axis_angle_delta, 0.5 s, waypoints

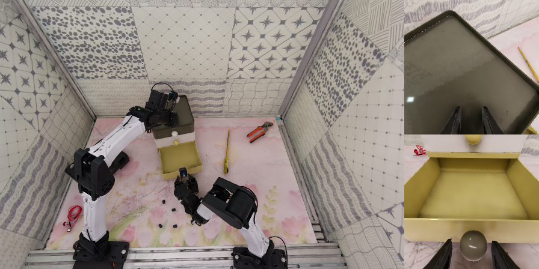R 315 18 32, 88 28 -38, 31 -95 0, 47. L 524 69 222, 64 -29 -71, -41 -91 1, 27. Camera -91 -79 908, 61 2 -79, 4 -100 1

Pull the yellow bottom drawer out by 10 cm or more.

right position: -6.2 -2.9 1.6; rotation: -0.43 0.87 0.24 15.3; gripper: 4.8
left position: -2.7 4.8 4.3; rotation: 0.07 0.22 0.97 4.0; gripper: 2.7
